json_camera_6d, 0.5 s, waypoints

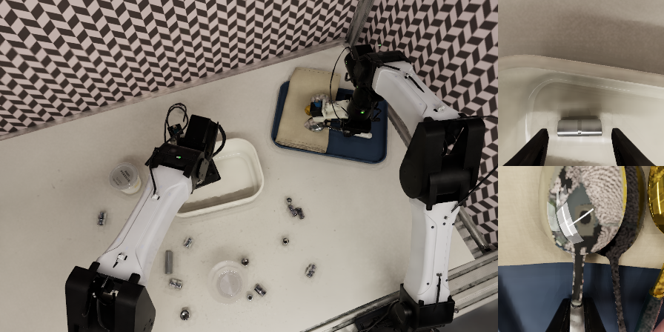R 266 -95 858, 0 44 90, 17 -89 43, 11. L -137 26 778, -16 11 98, 91 -36 19, 60. Camera 766, 1 -40 -92
{"right": {"position": [0.266, -0.095, 0.858], "rotation": [-0.985, -0.154, 0.076, 0.172, -0.886, 0.430], "gripper": 0.011}, "left": {"position": [-0.137, 0.026, 0.778], "rotation": [-0.375, -0.926, 0.042, 0.913, -0.362, 0.187], "gripper": 0.060}}

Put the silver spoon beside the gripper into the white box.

{"right": {"position": [0.186, -0.101, 0.756], "rotation": [-1.000, -0.021, 0.008, 0.023, -0.910, 0.414], "gripper": 0.000}, "left": {"position": [-0.148, 0.041, 0.641], "rotation": [-0.260, -0.964, 0.058, 0.959, -0.250, 0.133], "gripper": 0.036}}
